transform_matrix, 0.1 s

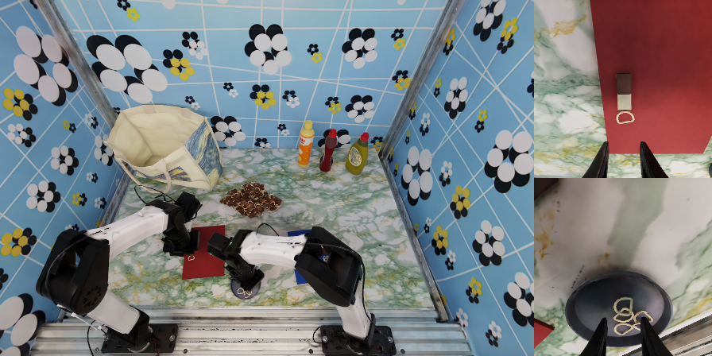R 155 15 29, -4 2 -100, -67 -74 1, 28. L 241 212 55, -1 1 -100, 9 -100 -1, 28. Camera -120 -60 886, 63 1 -77, 1 -100 -1
right matrix: 0.742 -0.669 -0.040 0.155 -0.669 -0.743 0.017 0.015 -0.041 0.014 -0.999 0.029; gripper: 0.028
left matrix: 0.996 0.090 -0.011 0.241 0.090 -0.996 0.006 0.212 -0.010 -0.007 -1.000 0.055; gripper: 0.028

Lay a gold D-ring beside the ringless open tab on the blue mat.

right matrix: 0.725 -0.689 -0.013 0.158 -0.689 -0.725 0.000 0.011 -0.010 0.009 -1.000 0.025; gripper: 0.027
left matrix: 0.996 0.089 -0.010 0.241 0.089 -0.996 0.006 0.212 -0.010 -0.007 -1.000 0.056
